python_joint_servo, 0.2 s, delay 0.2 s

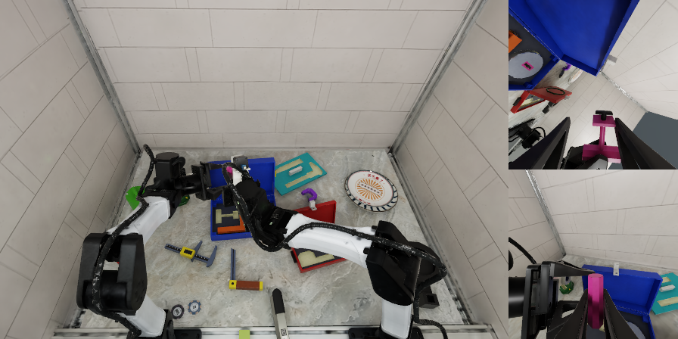R joints 58 111 84 14 37 13, 383 120 270, 92 34 -18, 33 -94 -10, 18. L joints -1 92 59 4 54 -103, 414 152 226, 49 -83 -28, 63 11 77, 61. Camera -122 66 886, 65 -1 -76, -1 -100 1
right.servo_j([1.019, 1.934, 1.469, 0.247, 0.651, 0.231])
right.gripper.move(0.018)
left.servo_j([-0.016, 1.598, 1.031, 0.072, 0.935, -1.799])
left.gripper.move(0.061)

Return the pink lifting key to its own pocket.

right.gripper.move(0.011)
left.servo_j([-0.015, 1.608, 1.069, 0.105, 0.937, -1.817])
left.gripper.move(0.062)
